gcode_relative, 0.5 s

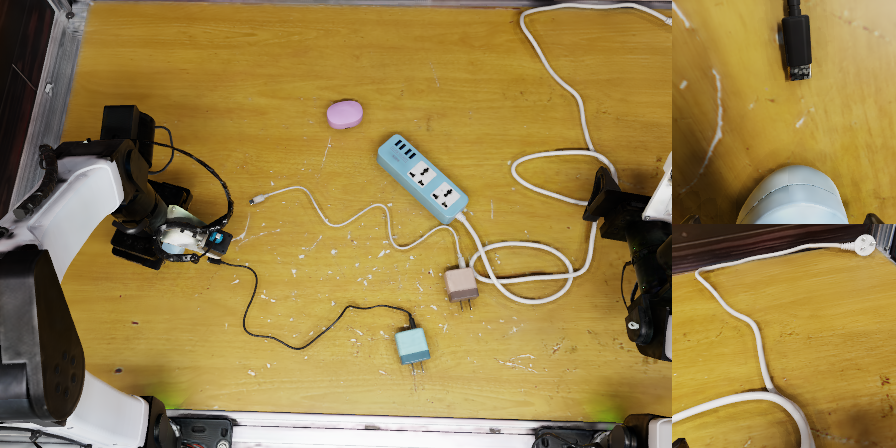R 368 -351 88, 94 -10 -32, -13 -99 -7, 95. L 287 324 28, -1 0 -100, -96 28 1, 73. Camera 49 59 793, 33 2 -95, 3 -100 -1

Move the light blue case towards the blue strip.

T2 G91 G1 X-0.2 Y-0.4 Z-2.4 A0.2 B0.0 C-0.2 S55.3
